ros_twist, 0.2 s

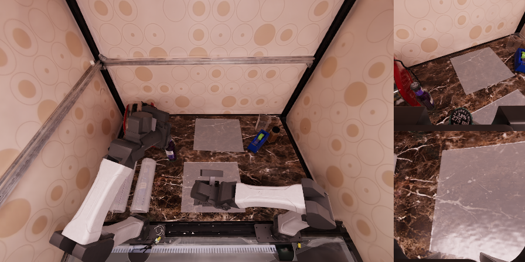R 120 35 91, 50 26 -82, 7 -96 -26, 57. L 298 184 325, 78 -36 -51, -42 -91 0, 27. Camera -125 62 876, 64 -1 -77, -1 -100 0

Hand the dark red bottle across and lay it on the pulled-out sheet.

right_twist: {linear: {x: 0.102, y: -0.067, z: 0.110}, angular: {x: 0.33, y: -1.02, z: 0.43}}
right_gripper: {position: 0.063}
left_twist: {linear: {x: 0.002, y: -0.195, z: -0.004}, angular: {x: 0.01, y: -0.01, z: -0.38}}
left_gripper: {position: 0.000}
